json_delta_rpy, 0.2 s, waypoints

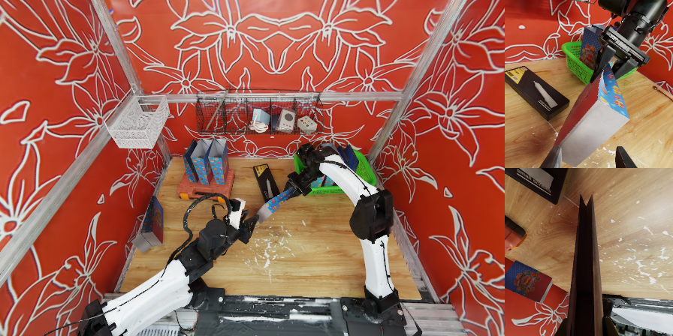R 358 -15 161, -17 58 -80, -68 -66 -33, 25. L 227 117 214, 78 -59 -21, -55 -81 21, 39. Camera -151 72 881, 67 6 -74, 7 -100 -2

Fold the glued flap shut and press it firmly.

{"right": {"position": {"x": -10.7, "y": -31.5, "z": 22.7}, "rotation": {"roll": -3.8, "pitch": -7.9, "yaw": 0.8}, "grip": 0.22}, "left": {"position": {"x": -1.9, "y": 35.9, "z": -5.4}, "rotation": {"roll": 2.1, "pitch": 5.8, "yaw": 3.4}, "grip": 0.61}}
